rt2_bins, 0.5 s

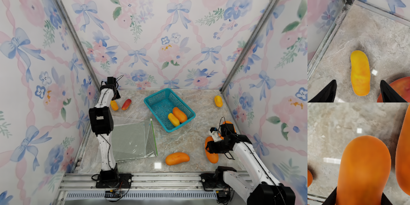R 163 -287 73, 17 18 -97, 6 -98 -17, 50. L 558 412 113, 43 33 -84, 48 -87 -9, 69. Camera -113 73 882, 63 0 -78, 0 -100 0

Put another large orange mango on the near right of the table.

0 128 129 128 128 128 128 129 128 128 128 128 128 128 63
